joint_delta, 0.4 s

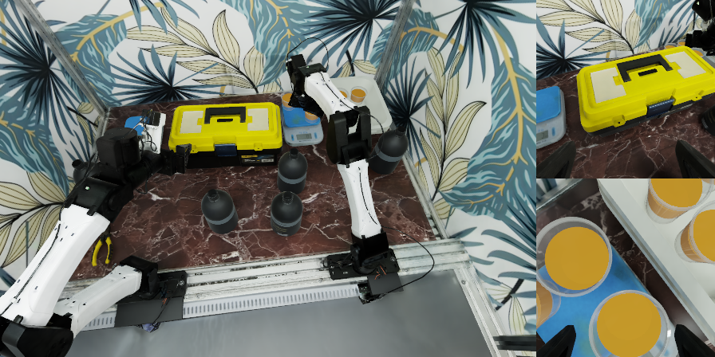R joints 12 140 132 -63 22 45, 550 -246 91, 36 -29 -89, -60 -80 2, 84. L joints -24 50 52 -29 -1 0, 289 184 279, 82 -33 -47, -38 -93 0, 86. Camera -181 -28 852, 51 -4 -86, -10 -99 -2

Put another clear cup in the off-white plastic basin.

R490493471536490492499
